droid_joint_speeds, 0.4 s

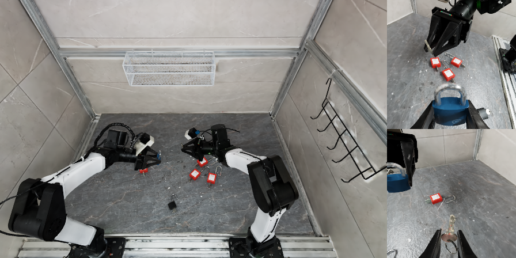R joints 21 101 57 13 -51 -22, 371 -25 167, 22 92 -33, 96 -26 -6, 18. L joints -12 86 53 -19 59 34, 303 91 188, 13 -90 -41, -95 -23 21, 38. Camera -120 -65 880, 65 0 -76, 0 -100 0

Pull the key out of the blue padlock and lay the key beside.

[0.30, 0.09, 0.54, -0.98, 0.65, 0.00, 0.87, -0.08, -0.17, -0.04, -0.43, -0.62, -0.16, 1.00]
